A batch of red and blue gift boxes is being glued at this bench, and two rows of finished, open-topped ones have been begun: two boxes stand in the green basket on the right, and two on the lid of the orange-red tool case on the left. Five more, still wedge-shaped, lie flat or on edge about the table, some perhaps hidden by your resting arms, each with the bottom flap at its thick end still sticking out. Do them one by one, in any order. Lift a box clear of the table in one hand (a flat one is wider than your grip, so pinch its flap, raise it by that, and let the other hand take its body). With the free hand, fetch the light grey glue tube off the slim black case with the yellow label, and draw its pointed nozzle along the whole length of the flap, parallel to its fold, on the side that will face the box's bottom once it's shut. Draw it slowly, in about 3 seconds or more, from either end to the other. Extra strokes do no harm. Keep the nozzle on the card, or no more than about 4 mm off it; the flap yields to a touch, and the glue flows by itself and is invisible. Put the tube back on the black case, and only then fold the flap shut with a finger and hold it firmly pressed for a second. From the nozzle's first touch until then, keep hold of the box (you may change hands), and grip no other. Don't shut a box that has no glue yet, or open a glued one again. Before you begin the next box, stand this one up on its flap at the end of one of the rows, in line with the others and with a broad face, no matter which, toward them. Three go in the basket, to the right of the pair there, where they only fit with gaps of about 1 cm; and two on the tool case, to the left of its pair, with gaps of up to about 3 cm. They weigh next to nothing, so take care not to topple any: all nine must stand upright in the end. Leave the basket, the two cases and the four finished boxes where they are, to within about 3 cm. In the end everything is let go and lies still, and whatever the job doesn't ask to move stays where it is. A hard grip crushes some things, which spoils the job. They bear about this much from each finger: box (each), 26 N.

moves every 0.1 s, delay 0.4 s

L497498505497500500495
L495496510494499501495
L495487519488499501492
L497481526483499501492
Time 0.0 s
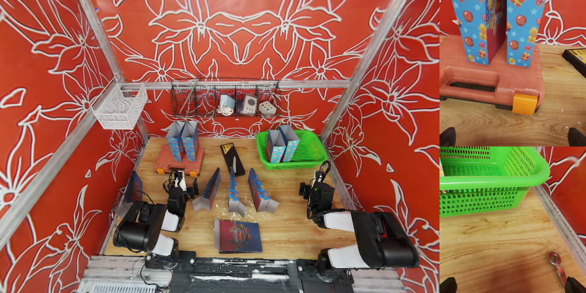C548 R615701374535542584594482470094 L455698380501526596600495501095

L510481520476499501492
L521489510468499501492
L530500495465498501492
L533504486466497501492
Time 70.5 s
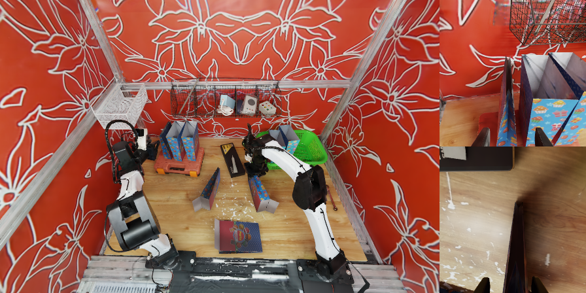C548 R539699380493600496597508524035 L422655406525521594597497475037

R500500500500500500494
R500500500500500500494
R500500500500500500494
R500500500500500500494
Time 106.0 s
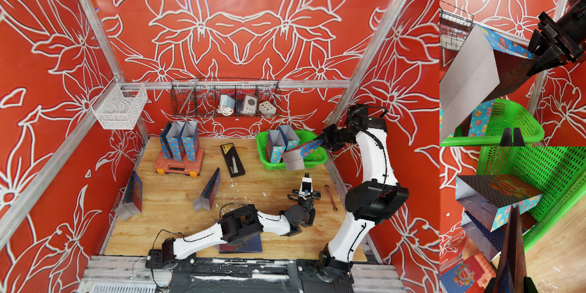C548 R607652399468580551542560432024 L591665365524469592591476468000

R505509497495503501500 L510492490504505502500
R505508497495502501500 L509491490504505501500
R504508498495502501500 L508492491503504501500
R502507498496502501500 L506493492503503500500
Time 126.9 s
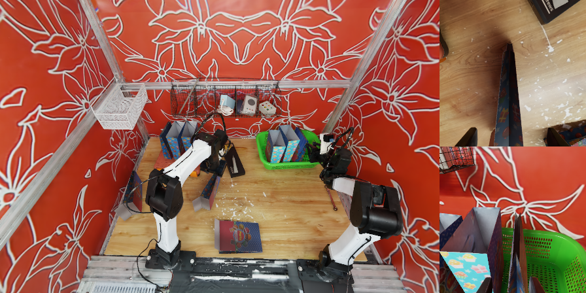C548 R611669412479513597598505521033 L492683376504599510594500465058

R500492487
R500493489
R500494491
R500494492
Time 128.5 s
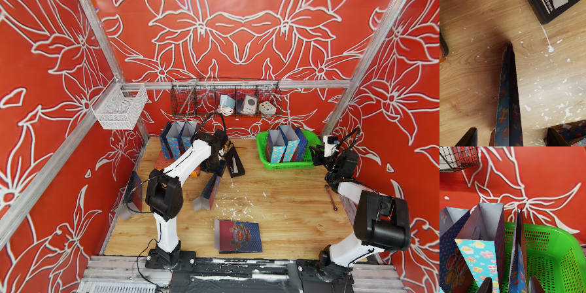C548 R612666405478516596598503522033 L492683376504599510594500465058

hold
L499506500498500501500
L498512499496500502500
L497521498492500503500
L497526498491500504500
L497523497491500503500
L497519495492501503500
L498515495493501502500
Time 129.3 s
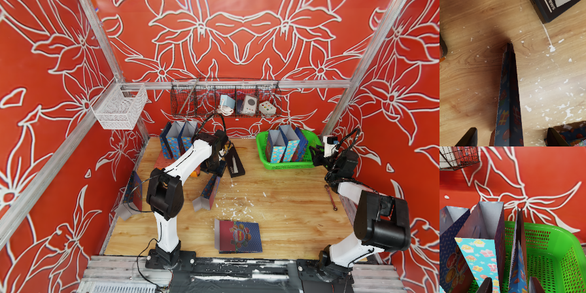C548 R612667405478516596598504522033 L492686377502600507594501465058

L498513495494501502500
L498512495494501502500
L498510495495501502500
L498509495495501501500
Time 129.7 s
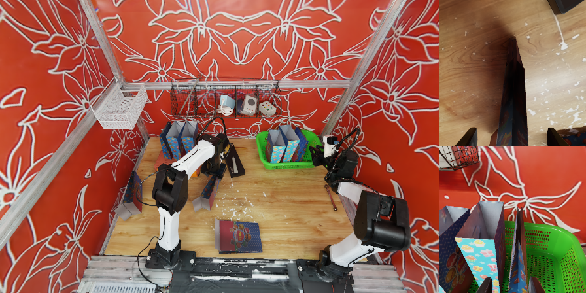C548 R612667405478516596598504522033 L491693377499600500594501465058

L498509495495501501500
L498509495494501501500
L498507495495501501500
L498504495496501501500
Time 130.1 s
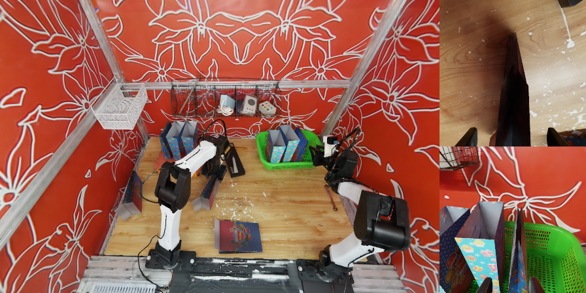C548 R612667405478516596598504522033 L491696376497600496594501465058

L499501495
L499501495
L499501496
L499501496
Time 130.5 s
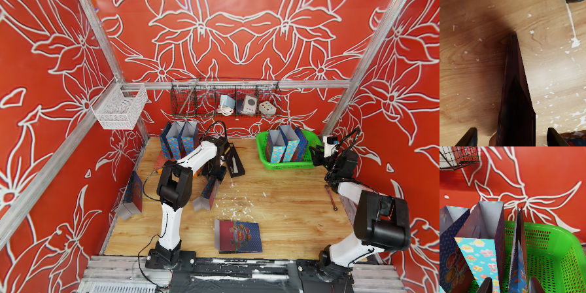C548 R612667405478516596598504522033 L491699376496600493594501465058

L499501496
L499501497
L499500498
hold
L500500499500500500495
L500500500500500500495
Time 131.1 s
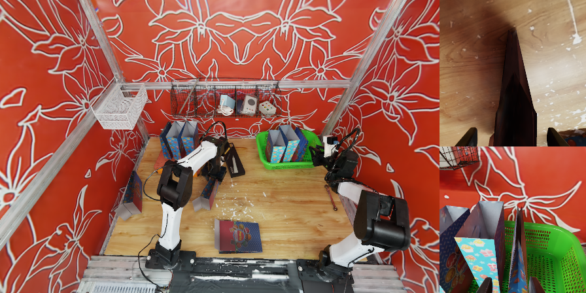C548 R612667405478516596598504522033 L491699375496600491594501465058

L500500500500500500494
L500500500500500500494
L500500500500500500494
L500500500500500500494
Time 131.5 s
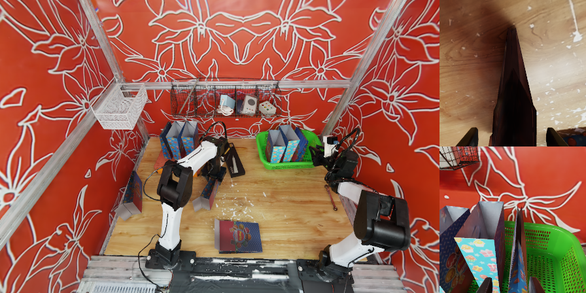C548 R612667405478516596598504522033 L491699375496599490593501464054

L500500500500500500494
L500500500500500500494
L500500500500500500494
L500500500500500500494
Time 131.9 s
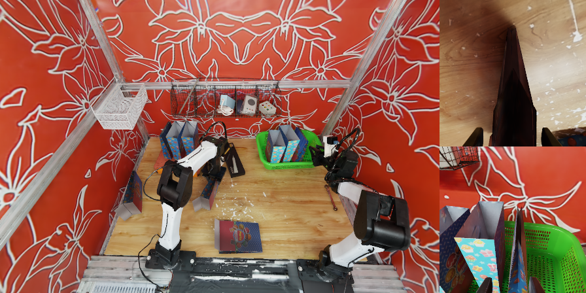C548 R612667405478516596598504522033 L491699375496599490593501464046

L500500500500500500494
L500500500500500500494
L500500500500500500494
L500500500500500500494
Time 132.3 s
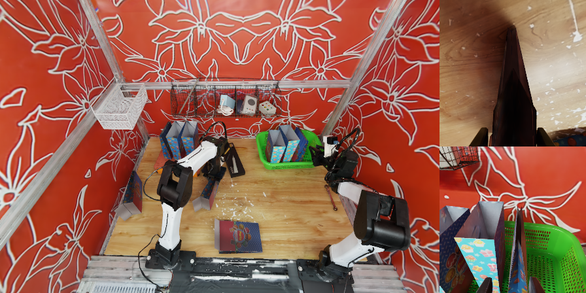C548 R612667405478516596598504522033 L491699375496599490593501464039

L500500500500500500494
L500500500500500500494
L500500500500500500495
L500500500500500500495
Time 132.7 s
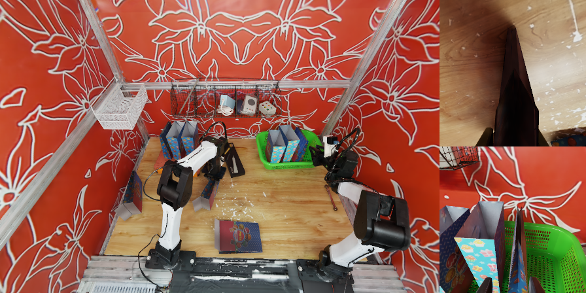C548 R612667405478516596598504522033 L491699375496599490593501464031

R495494499499498501531 L500494500502500500507
R489489498498495502531 L500487500503500499500
R476478495498488503517 L503473500505500496500
R465465492498482505500 L507460501508501492500
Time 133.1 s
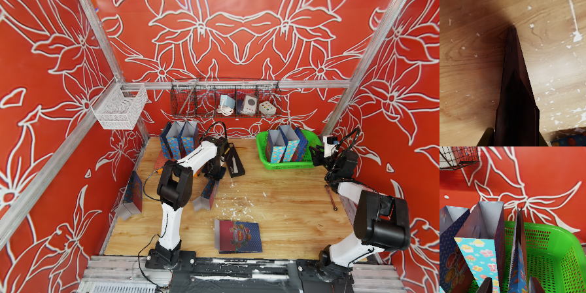C548 R612667405478516596598504522033 L491699375496599490593501464030

R456453489500476506500 L514451501510503485500
R447450487499473508500 L519448500511505480500
R444458485497471509500 L522453499510507477500
R444468483495471509500 L522460499509508476500
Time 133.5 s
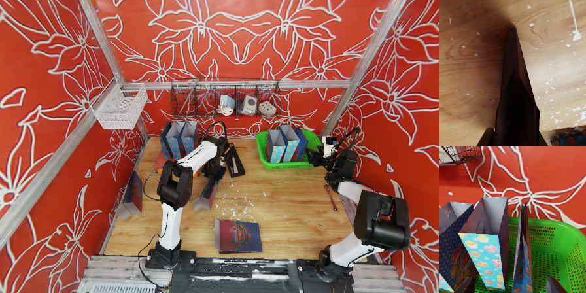C548 R609666405472519594596507527063 L491697375497600491593500464030

R458478484495478507500 L519471501507507480500
R458481483496478507500 L518473502508508479500
R455481483496476508500 L518473501509509478500
R463482487497481507500 L514477500509507482500
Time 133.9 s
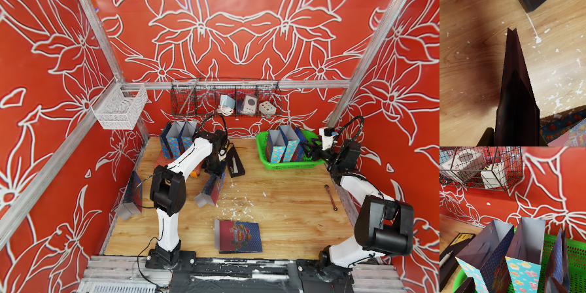C548 R597655404451516586587511548063 L495685375513599498591487460030

R460485487497479507500 L514475500510508480500
R459491487495477508500 L516474501512510478500
R452495486494473508500 L515474502513512475500
R448496484494472509500 L515472503515513473500
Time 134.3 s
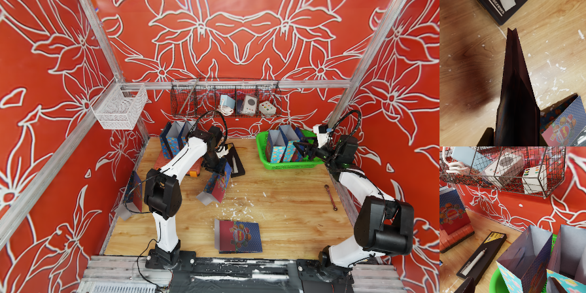C548 R584649400432514572573518566063 L499679374532595500584472453030

R448499482495471509500 L515472504516514472500
R450501482496471509500 L516473505517515472500
R465497487499479507500 L514476505515512479500
R467498487500480507500 L514477505515513480500
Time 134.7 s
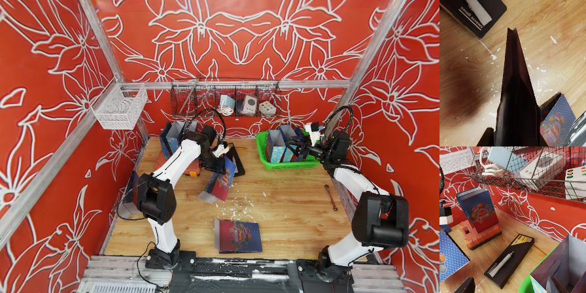C548 R574649398419511557558524578063 L501675374546589502575462447030

R465499486501479507500 L513477505516513479500
R469501488501481506500 L510480504514511481500
R467508487499480506500 L510480505515512481500
R469509487500481506500 L512478506516513481500
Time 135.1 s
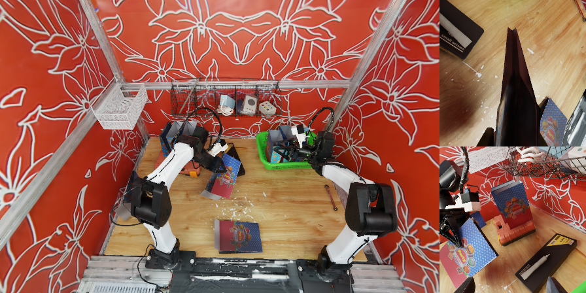C548 R560653394406506534534534588063 L503672375565576504559453435030

R471507488500483505500 L511480506515513482500
R473508487500484504500 L512484508515514481500
R477503488501486504500 L513488510514515481500
R483498491502489503500 L513491510512513484500
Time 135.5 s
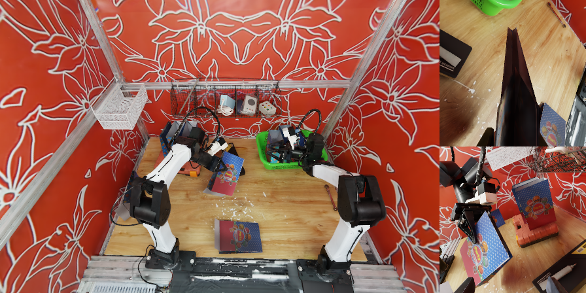C548 R551657392402501518517536592063 L505670376574567503548450428030

R489493494502493502500 L513490511512513484500
R493488495502496501500 L513485512513513485500
R495488497502498501500 L513483513513512485500
R495491499 L511484511512510486500
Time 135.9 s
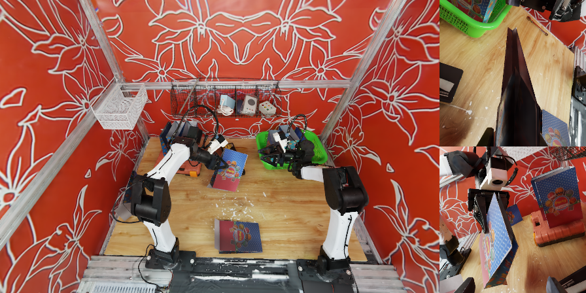C548 R543664390400496501500539592063 L507669379584554499531452418030

R495493500 L508486505509508489500
R495495500 L508486505508507490500
R495495501 L508486506508507490500
R496496501 L508488507507507490500
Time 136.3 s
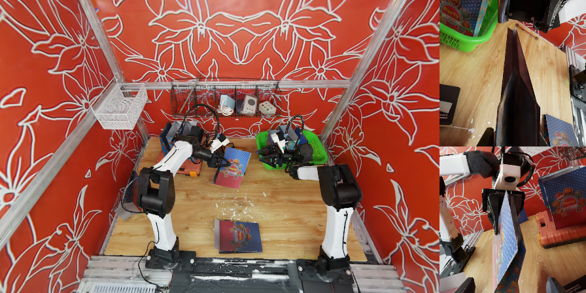C548 R542663388400495499497537593063 L510668382589546494518455412030

R497498501 L507490505506506491500
L506490503505505493500
L504489501504504494500
L504488501504503494500
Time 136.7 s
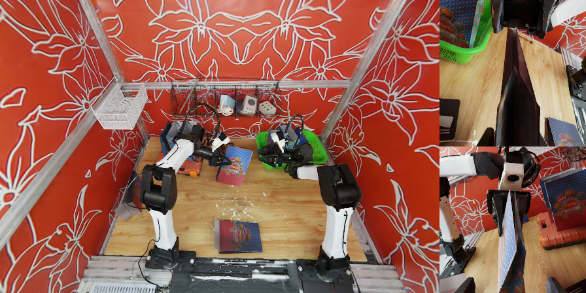C548 R541661388400495498496536593063 L512667384590542492511459410030

L503490500503502495500
L503491499502502495500
L503492500502502495500
L503491500502502495500
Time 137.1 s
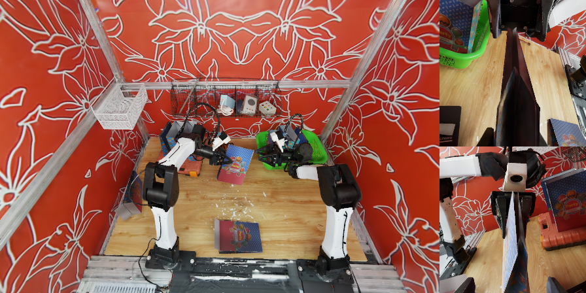C548 R541661388400495498496537593063 L512667385591540490507460408030

L503493500502501496500
L502494501502501497500
L501496501
L501498500
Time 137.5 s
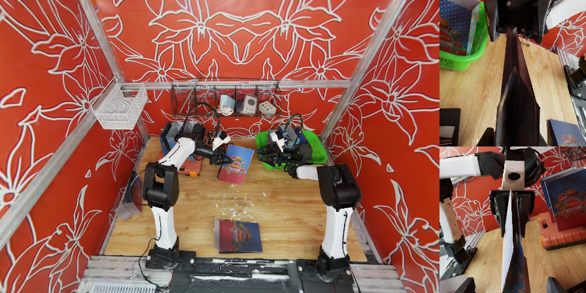C548 R541661388400495498496538593063 L513667385592538490506461408030

hold
hold
hold
hold
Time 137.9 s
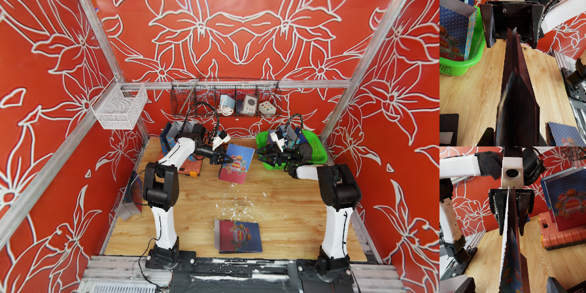C548 R541661388400495498496538593063 L513665385593536489504461408030

hold
hold
R495502499
R491505498
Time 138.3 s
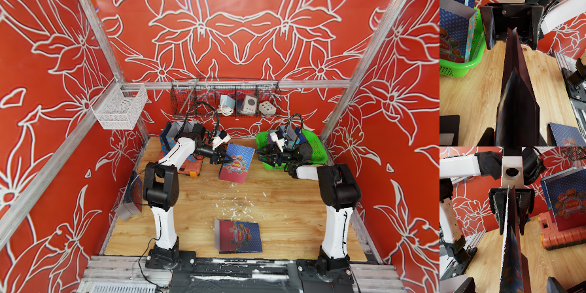C548 R541661388400495498496538593063 L513665385593535489504462407030

R481507496500499500500
R476508495
R481506496
R484504498
R488500500
R488498499
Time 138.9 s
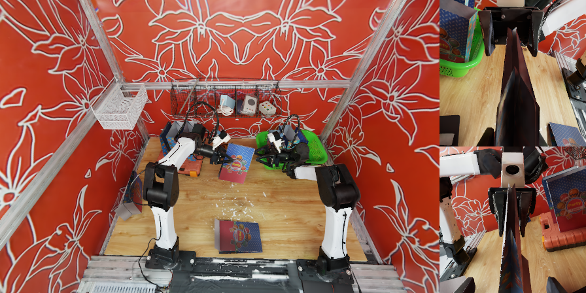C548 R536663387400495496494538592063 L513665385593535489504462407030

R488496498
R492494498
R494492499503501500500
R494490499504501501500
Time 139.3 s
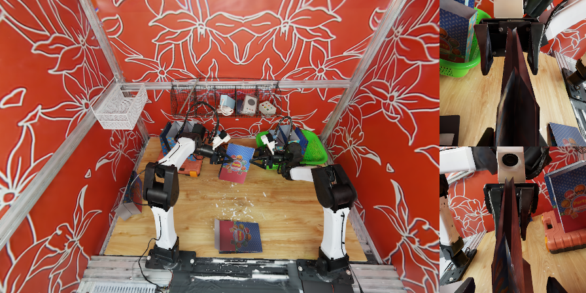C548 R530665387400495496495540592063 L513665385593535489504462407030

R493489499504500501500
R493488498504500501500
R496490498504500501500
R498492498503500500500
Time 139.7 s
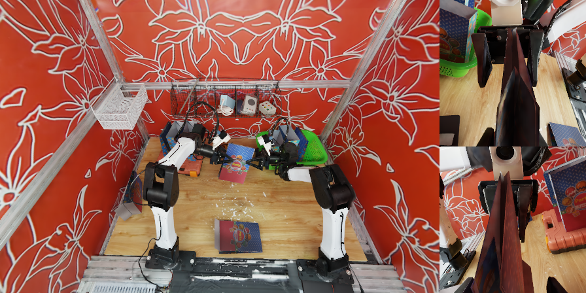C548 R527666387400496497496541591063 L513665385593535489504462407030

R500492498503500500495
R500492498503499500495
R501490498504499501494
R501489497504499501494
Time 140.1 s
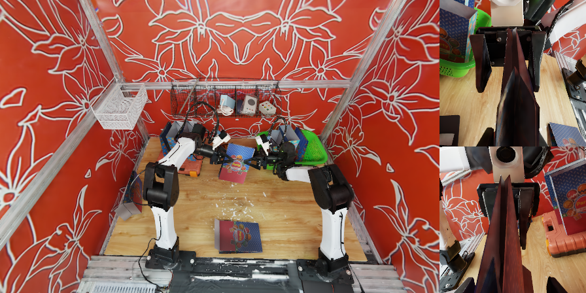C548 R525666387400495497496540592063 L513665385593535489504462407030

R501491497503499501494
R501492497503499501494
R501492497503499501494
R501494497502499500494
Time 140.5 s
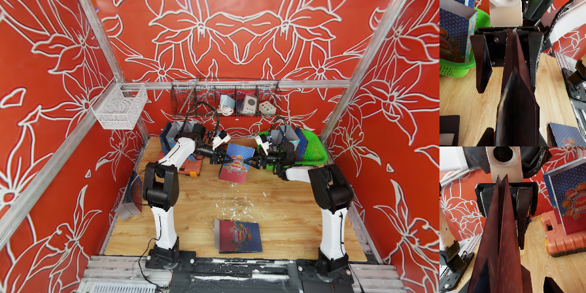C548 R525666387400496498496540591057 L513665385593535489504462407030

R500496498501499500494
R500499498500499500494
R500502499499500499494
R500503500499500499494
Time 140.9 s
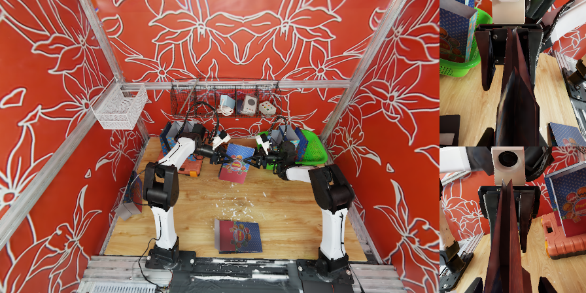C548 R525664387400495497496538593047 L513665385593536489504462407030

R500503500499500499494
R500503500499500500494
R500502500499500500494
R500502500499500500494
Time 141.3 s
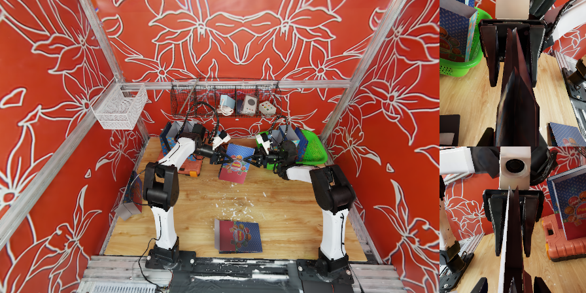C548 R525663387400495497495537593039 L513665385593536489504462408030

R500502500500500500494
R500502500500500500494
R500502500499500500494
R500502500499500500494
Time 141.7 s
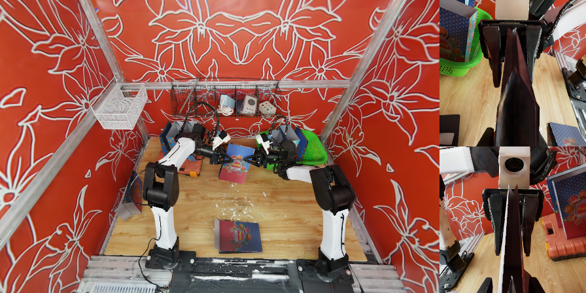C548 R525663387400495497495537593031 L513665385593536489504462408030

R500502500500500500494
R500502500500500500494
R500502500500500500495
R500502500500500500507
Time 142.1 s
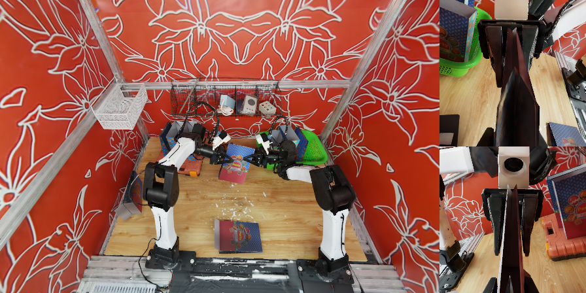C548 R525663387400495497495537593024 L513665385593536489504462408030

R500502500
hold
R500502500
R500502500
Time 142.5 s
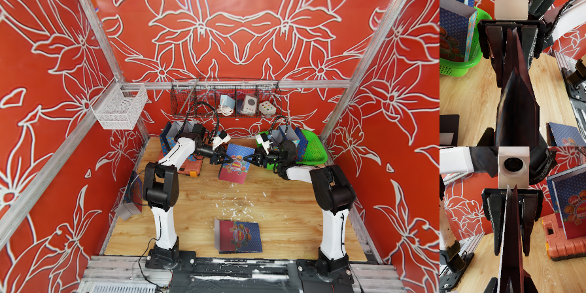C548 R525663387400495497495537593024 L513665385593536489504462408030

R500502500
R500502500
R500502500
R500502500
R500502500
hold
R500502500
R500502500
hold
L500500501500500500533
L500500501500500500533
L500500500500500500519
R500502501
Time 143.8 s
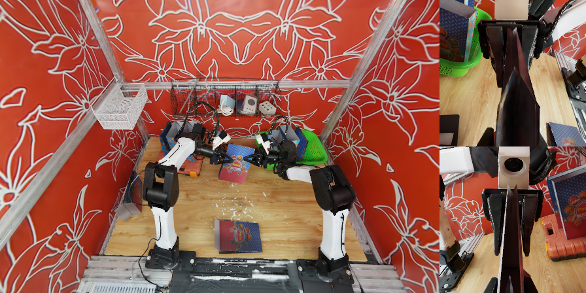C548 R525663387400495497495537593024 L513665385593536489504462408030

hold
hold
R503501501 L495498501
R506501500 L490497501
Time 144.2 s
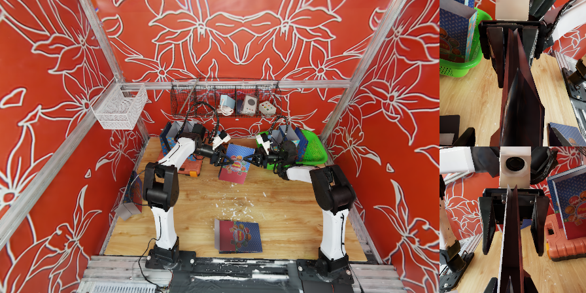C548 R525663386400495497495536593024 L513665385593536489504463407062

R514500499 L479492502
R521500498 L470488505
R531496495498502500500 L469491506499497501495
R538492491497504500500 L472499504496496502495
R542486485495506500500 L485509501494493503494
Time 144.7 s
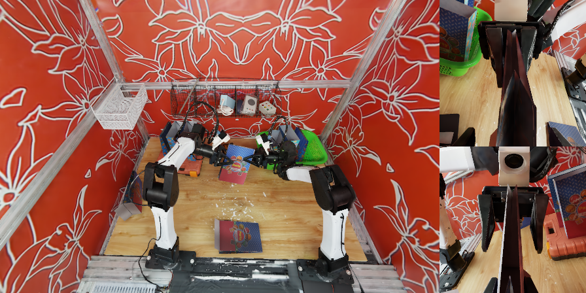C548 R525664386400495496494537593024 L512664385593536489504462407062

R542475480496508501500 L495512503496490505494
R540469479498508501500 L501513505497487506494
R540470482497509501500 L504508510500485507500
R541474486494510501500 L507506515501484507500
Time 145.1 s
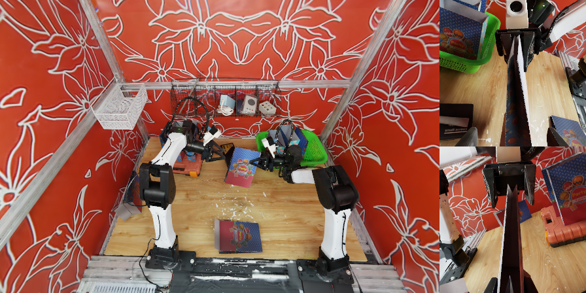C548 R534669385400496499498544590024 L503660388593537494509464407057

R542478488491511500500 L509509516501483507500
R543478493490512501500 L509512517500482507500
R543479497488512501500 L508512518500480508500
R541482501487512501500 L507509519501481507500
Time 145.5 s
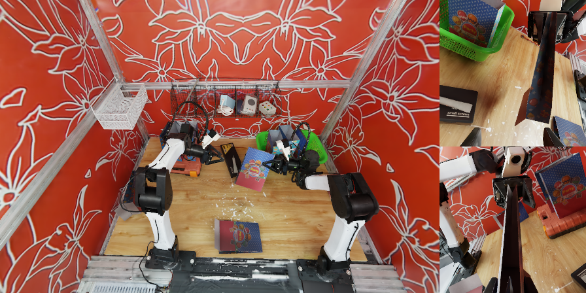C548 R549663379401496511508550586024 L502665388590543505524461411051

R539484507486512501500 L507508519502480507500
R538484511486512502500 L506509519502480507500
R536483515487512502500 L506509518502480507500
R535480522489512502500 L506508518502480507500
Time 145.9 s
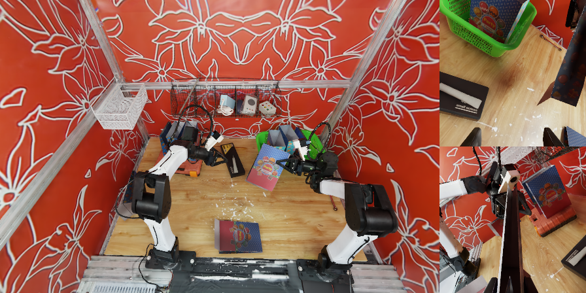C548 R563658378403498525519558579024 L505671390584551517541461418051

R533477526490512502500 L505508518502480507500
R533476529491513502500 L504508518503480507500
R524483521494510502500 L501504515503485505500
R523488525493511503500 L501504515503484506500
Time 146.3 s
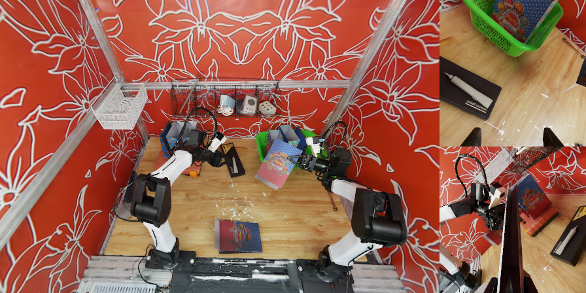C548 R574656382407500536526569568024 L507674393577557528555463425051

R523490531491512504500 L502505516503482506500
R526485536491513505500 L504507515502482507500
R525483533493513504500 L506512517502479508500
R521485528494512504500 L505517520501475509500
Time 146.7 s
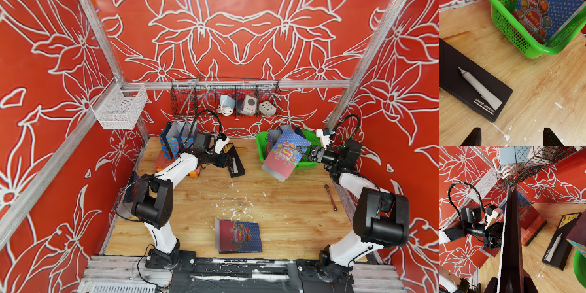C548 R583651389411501545531573560024 L509678396568563539568467435051

R514488519496508503500 L505521523500472510500
R510491512498506502500 L505522524500471511500
R508491506499504501500 L504518526501470511500
R507490504500503501500 L503515526501469512500
